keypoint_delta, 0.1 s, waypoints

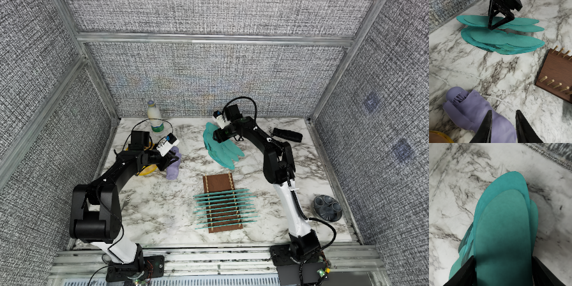R 47 839 700, -44 81 39, 76 11 65, 64. L -156 760 509, 62 63 47, 61 -1 -80, 26. Camera 896, 2 79 61, 100 -3 0

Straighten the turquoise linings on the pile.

R491503494513505512513501497 L500500500500501499500501500
